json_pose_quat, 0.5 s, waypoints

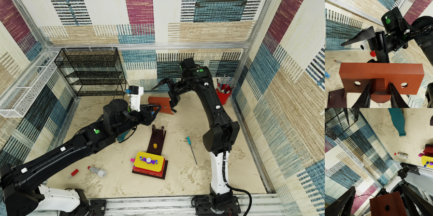R 392 -51 335, -1 88 -47, -59 -38 -71, 82. L 295 -41 376, 65 -73 -23, -55 -66 51, 30. Camera -122 -65 881, 63 0 -77, -3 -100 -2
{"right": {"position": [0.392, -0.051, 0.335], "rotation": [0.488, -0.815, 0.264, 0.164], "gripper": 0.082}, "left": {"position": [0.295, -0.041, 0.376], "rotation": [0.400, 0.775, -0.111, 0.476], "gripper": 0.030}}

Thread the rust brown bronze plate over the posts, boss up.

{"right": {"position": [0.427, -0.034, 0.258], "rotation": [0.475, -0.768, 0.313, 0.293], "gripper": 0.081}, "left": {"position": [0.278, -0.050, 0.323], "rotation": [0.333, 0.866, -0.120, 0.354], "gripper": 0.000}}
